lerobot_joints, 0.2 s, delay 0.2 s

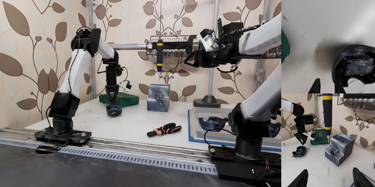R joints 11 46 34 2 -34 -5, 273 -153 288, 68 72 -14, 72 -69 -2, 67. L joints -4 123 100 -75 5 54, 383 269 70, -12 -8 -99, -83 -54 14, 19. Camera -508 -114 287, 96 23 -18, 24 -97 0
{"right_j1.pos": 11.4, "right_j2.pos": 46.1, "right_j3.pos": 34.2, "right_j4.pos": 2.2, "right_j5.pos": -34.4, "right_j6.pos": -4.9, "right_grip.pos": 69, "left_j1.pos": -3.6, "left_j2.pos": 123.0, "left_j3.pos": 100.2, "left_j4.pos": -74.9, "left_j5.pos": 4.8, "left_j6.pos": 53.8, "left_grip.pos": 20}

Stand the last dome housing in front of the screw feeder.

{"right_j1.pos": 11.4, "right_j2.pos": 46.1, "right_j3.pos": 34.2, "right_j4.pos": 2.2, "right_j5.pos": -34.4, "right_j6.pos": -4.9, "right_grip.pos": 68, "left_j1.pos": -3.6, "left_j2.pos": 123.0, "left_j3.pos": 101.4, "left_j4.pos": -78.0, "left_j5.pos": 5.5, "left_j6.pos": 54.6, "left_grip.pos": 20}
